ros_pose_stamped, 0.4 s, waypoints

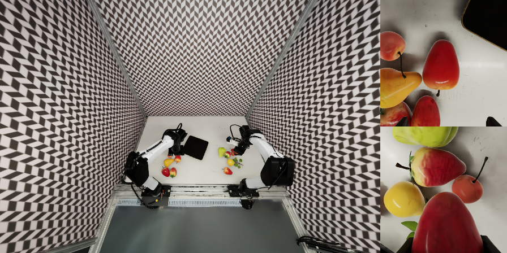R 249 -298 116, 0 6 -100, 76 -65 -4, 52. L 223 163 121, 0 -1 -100, 3 -100 1, 67. Camera -118 59 882, 63 1 -78, 0 -100 -1
right_pose: {position: {x: 0.2489, y: -0.2980, z: 0.1156}, orientation: {x: -0.907, y: -0.419, z: -0.012, w: 0.025}}
right_gripper: {position: 0.0515}
left_pose: {position: {x: 0.2229, y: 0.1628, z: 0.1213}, orientation: {x: 1.000, y: 0.016, z: 0.001, w: 0.004}}
left_gripper: {position: 0.0666}

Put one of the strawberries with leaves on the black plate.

right_pose: {position: {x: 0.3001, y: -0.1937, z: 0.1376}, orientation: {x: -0.766, y: -0.639, z: -0.032, w: 0.059}}
right_gripper: {position: 0.0481}
left_pose: {position: {x: 0.2231, y: 0.1627, z: 0.1213}, orientation: {x: 1.000, y: 0.016, z: 0.001, w: 0.004}}
left_gripper: {position: 0.0663}
